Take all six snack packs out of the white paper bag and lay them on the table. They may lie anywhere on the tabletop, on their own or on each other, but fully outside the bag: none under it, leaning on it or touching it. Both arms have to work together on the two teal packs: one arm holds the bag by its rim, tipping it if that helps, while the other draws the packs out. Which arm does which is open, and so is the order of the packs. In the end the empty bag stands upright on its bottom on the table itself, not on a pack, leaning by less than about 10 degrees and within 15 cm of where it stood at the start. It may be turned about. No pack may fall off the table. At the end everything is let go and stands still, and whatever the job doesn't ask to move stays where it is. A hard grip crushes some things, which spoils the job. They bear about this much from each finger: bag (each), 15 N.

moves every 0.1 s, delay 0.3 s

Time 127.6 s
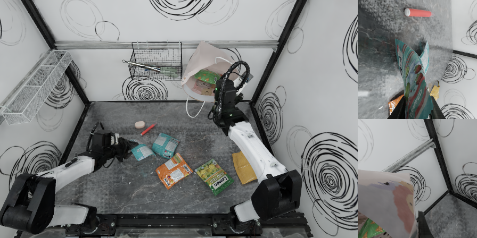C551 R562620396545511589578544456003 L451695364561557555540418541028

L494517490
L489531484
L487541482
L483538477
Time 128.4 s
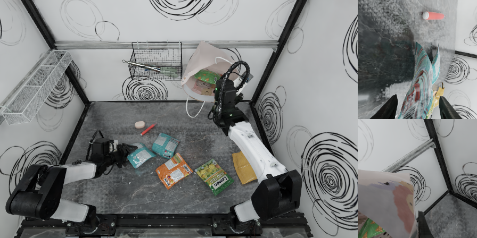C551 R562620396545511589578544456003 L445707360561556557538417540055

L478488462500505500500
L484475461497506500500
L488467460494507499500
L497480467492506499500
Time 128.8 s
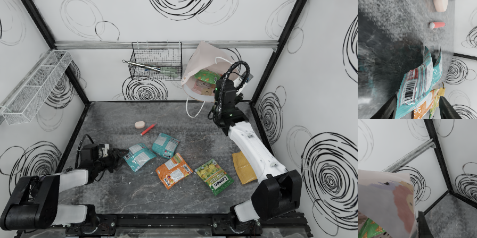C551 R562620396545511589578544456003 L435703356559552562538414535055

L503497472490506498500
L508517474487505497500
L507520479488504497500
L505514485493503498500
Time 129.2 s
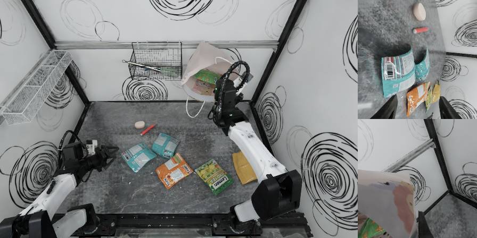C551 R562620396545511589578544456003 L430689351559550564540414530055

L504511488495502498500
L503509490496502498500
L502508492497501499500
L501506495
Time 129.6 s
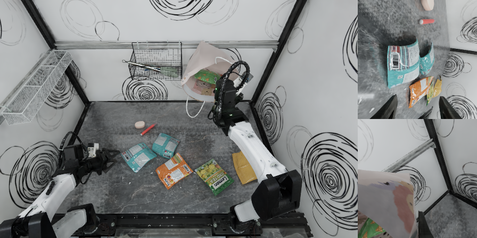C551 R562620396545511589578544456003 L431692348562553558540415535055

L501504497
hold
hold
hold
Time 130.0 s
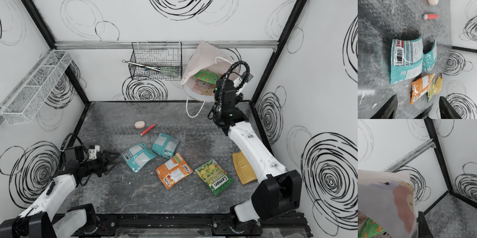C551 R562620396545511589578544456003 L432694346563554556540416537055

hold
hold
hold
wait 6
L508492501501498499495
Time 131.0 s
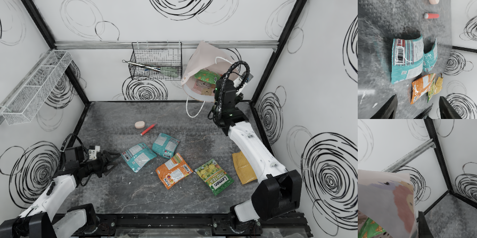C551 R562620396545511589578544456003 L432694346563554556540416537055

L516485501502497499495
L525476502503495499494
L527472504503492499494
L526472506502489498494
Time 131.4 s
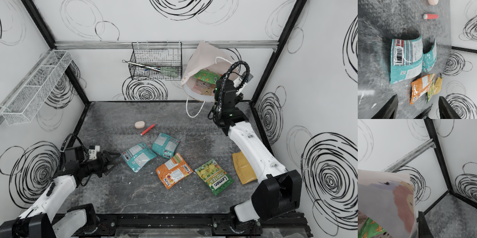C551 R562620396545511589578544456003 L434692345563553557539415535051

L524471509502486498494
L523468512503485498494
L522462515505484498494
L522456517507483497494
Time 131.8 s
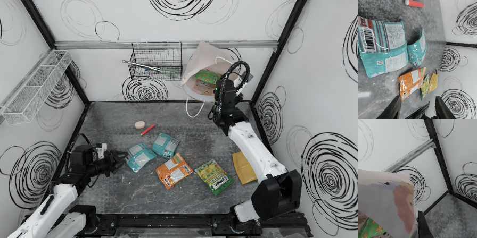C551 R562620396545511589578544456003 L446685343564550558539413532043

L522455518508483497494
L522456518508483497494
R500498498503500500500 L521457518508483497494
R500495496505500500500 L521457517508483497494
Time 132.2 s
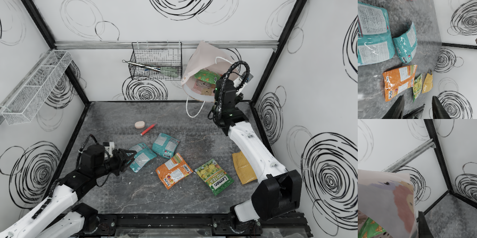C551 R562620396545511589578544456003 L457676343561547563536412531035

R500493495507499499500 L522457516508483497500
R499491491510499498500 L523455515509484496500
R499486487514498498500 L523454515509484496500
R498478484518498498500 L523456514508484496500
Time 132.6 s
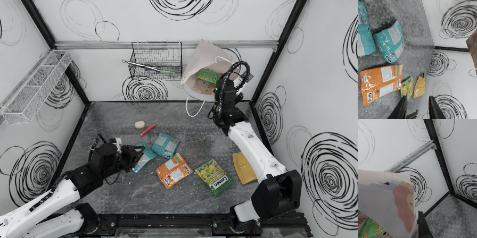C551 R562619397544508589578546457003 L468667344557544570534410529027

R497472483520497498500 L524456513508485496500
R497470483521497498500 L524457512508485496500
R497471483521497498500 L524459512508485497500
R497478486515498498500 L524459511508486497500
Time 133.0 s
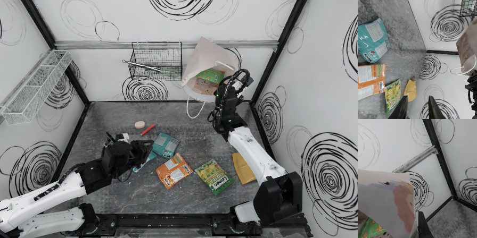C551 R562618394544497590580548463003 L479656345552538577529408526027

R496484490510498499500 L524460510507486497500
R497489492506498499500 L524461509507486497500
R497494493504498499500 L525462508507487498500
R497498494502498499500 L525465507506487499500
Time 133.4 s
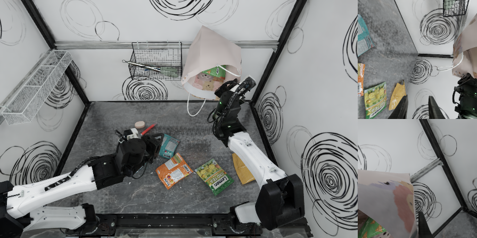C551 R562612392543483589581551470003 L490645347547531583525406521027

R497500495 L524467506506487500500
R498500496 L525468506506487500500
R498499498 L525469506506488501500
L524471506505488501500
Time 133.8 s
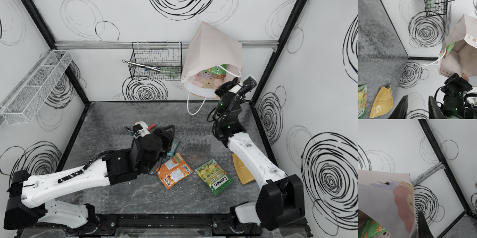C551 R561610390543481588581552472003 L501634348541524588520403517027

L524474512505489502500
R500502500 L525477517505489502500
L517486515503491503500
L513495522502493505500
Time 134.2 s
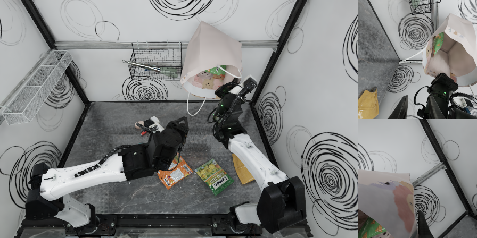C551 R561610390541480589582552474003 L512623349535518592515402513027

L509501526501494505500
L509501528502495505500
L507505529501496505500
L506506525500498504500
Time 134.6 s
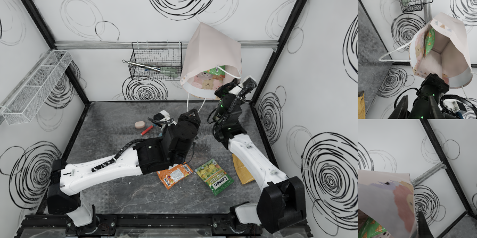C551 R561610390541480589582551474003 L519618354532515594513401511027

L506503521500499503500
L506502518
L505503515
L505505514500499503500
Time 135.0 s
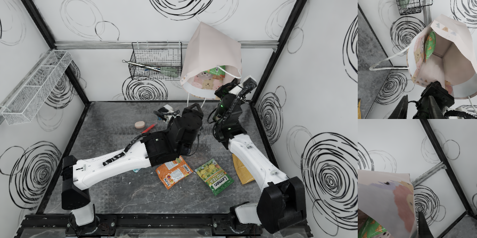C551 R561610390541480589582551474003 L520620362529515595515402511027

L505505514500499503500
L505504515501499503500
L504504514501499503500
L503503511501498502500
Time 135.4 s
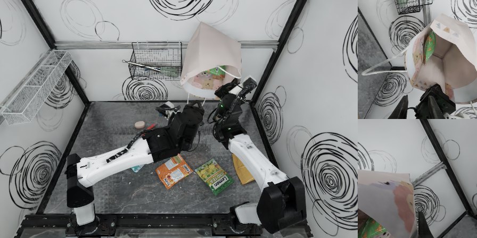C551 R561610390541480589582551474003 L521620365529515594515402511027

L503502508
L502500507
L502500506
L502500506
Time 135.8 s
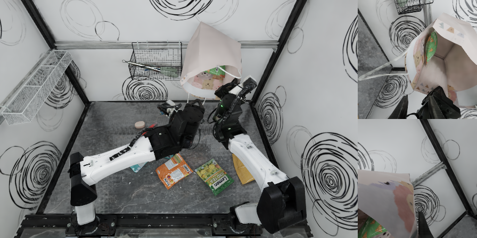C551 R561610390541480589582551474003 L522621367529515594516402511027

L501500506
L500502505
L499502504
L498500503
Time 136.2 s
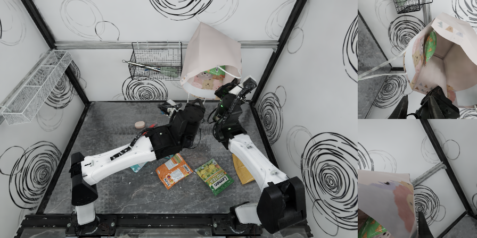C551 R561610390541480589582551474003 L523620367529515595515402510027

L498499501
L498499500
hold
hold
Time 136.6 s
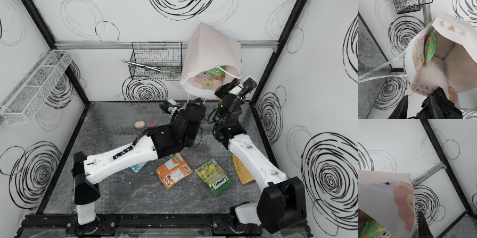C551 R561610390541480589582551474003 L523621368528515595516402510027

hold
hold
R501500499500501500500 L501502506
R503500498499503499500 L503503512
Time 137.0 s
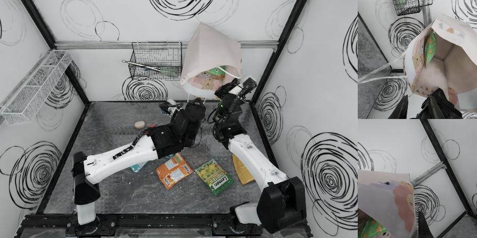C551 R561610390541480589582551474003 L522621368527515595516402510027

R503501498 L506507523500501501500
R503500498 L509511532
R502500499 L512514536499502502500
L514514536499503502500
R500498496503501499500 L513509521503504501500
R500495494506501498500 L510506507506504501500
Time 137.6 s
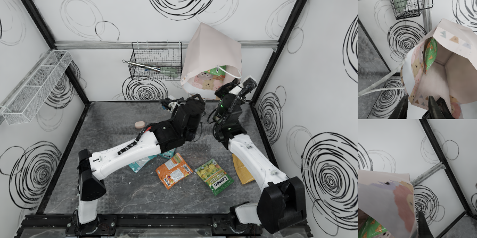C551 R561610390542480589582551473003 L522623378524514596517402511027

R499491489513501497500 L507500496513504499500
R497485484520501497500 L505494493518504497500
R496481481524500497500 L502484490522504494500
R496474479528500497500 L498469488525503491500
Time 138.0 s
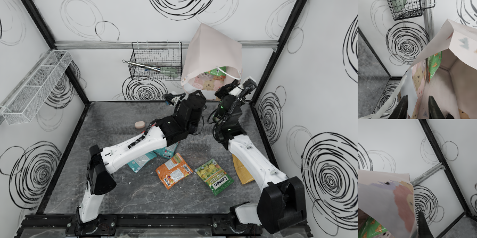C551 R561611389542478588582550473003 L525628385524511596519402507027

R496472479528499498500 L496464487525503490500
R496474480526498498500 L495465487523503491500
R495480481523498497500 L495468487521503492500
R493485484520498496500 L497474487520503493500
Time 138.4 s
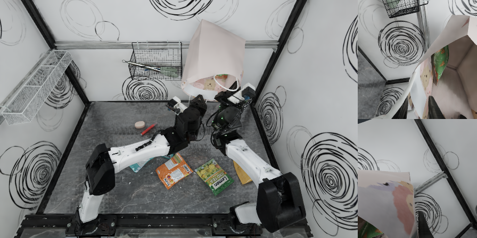C551 R561609384542460581584551481003 L526631385525494597518402489027

R493491490514499496500 L499482489514503495500
R493497496508499496500 L502490490509503498500
R493500500503498496500 L506498493505504500500
R492504503500498496500 L508505494503504502500
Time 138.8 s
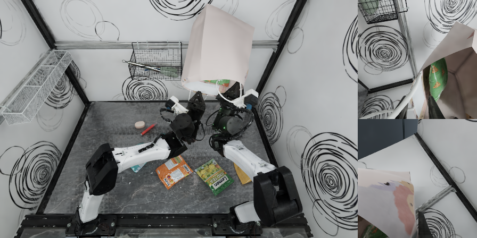C551 R561603379542444571584553492003 L523622383523475594510405472027

R492506506498498496500 L509508495501504503500
R492507507497498496500 L509510496501504503500
R493509509495498497500 L508510498497503503500
R495510511492499499500 L507507500494503503500
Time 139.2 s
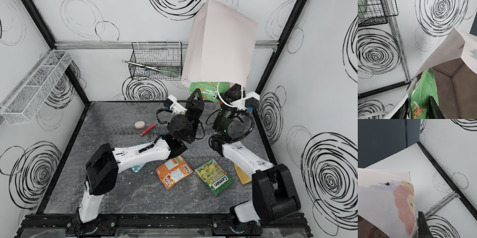C551 R561601377542440569585553494003 L523620382523470593508406467027

R497511515487499501500 L505506501489502503500
R500512517483499502500 L504504502485502503500
R503510517481500504500 L502498501482501502500
R506505513481501507500 L498491500481500501500
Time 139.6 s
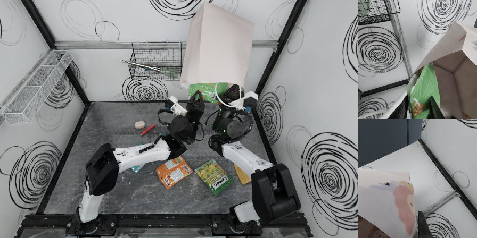C551 R560604380539443572586550493003 L524624383526475593512405471027

R508502511483501508500 L495489499481499500500
R508504510485501507500 L493491497483499500500
R507505509486501507500 L492493496484499500500
R507505508487501506500 L492494496486499500500
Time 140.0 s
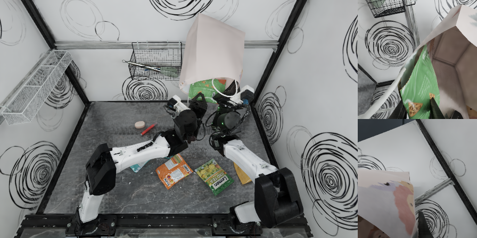C551 R559607385540459582586549483003 L527627385527492596516402487027

R507503506489502506500 L493492496487499500500
R509500504490502506500 L494493497488499500500
R509497502492503506500 L495497498489499500500
R509494498496503505500 L497504500491499501500
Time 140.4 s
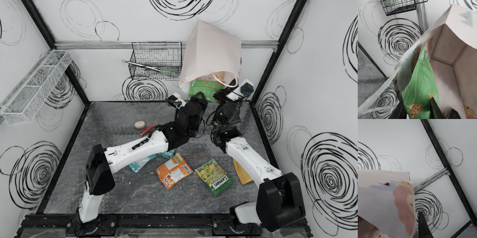C551 R559611389539473588585548477003 L526626385527506596518402501027

R510493496499504505500 L498509500493499502500
R510492494501504504500 L499508500496499501500
R511489493503504505500 L498503499
R510486493504504505500 L497497499
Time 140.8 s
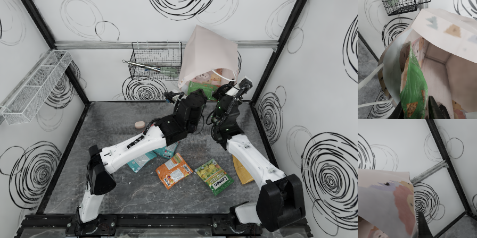C551 R558613391539481590584546473003 L526625384528513595519402508027

R510486493504504505500 L497496499
R509485493504503504500 L497495500
R508488494504502503500 L497495500
R505493496502501502500 L497494500
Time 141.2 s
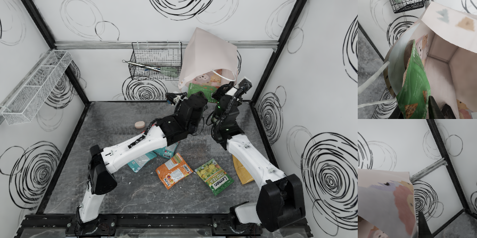C551 R559614391540483590584547472003 L526627384528516595520403510027

R502496498 L498496500
R501497499 L498497500
R501497499 L497497500
L498498500
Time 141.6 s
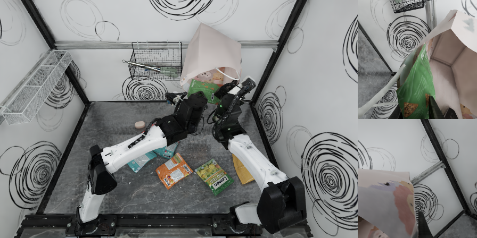C551 R561611390542482589582550472003 L526626384528516595519402511027

L498498500
L498498500
L498498500
L499498500
hold
